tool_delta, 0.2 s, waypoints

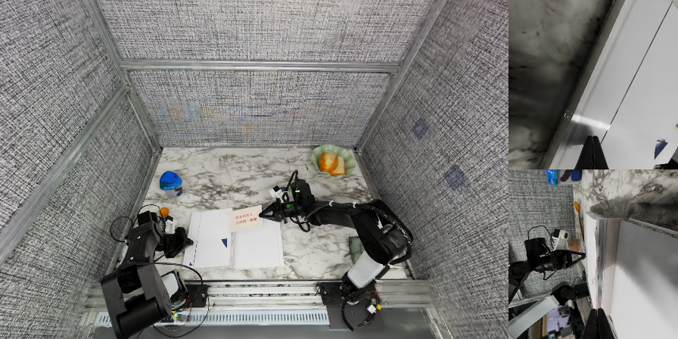R 45 763 403, -93 37 -3, 37 93 2, 1. L -240 828 314, 49 82 30, 70 -57 43, 0. Camera 868, 1 77 64, 100 -2 0

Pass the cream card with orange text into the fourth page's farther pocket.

R500504501498501501499 L498496502502499499500
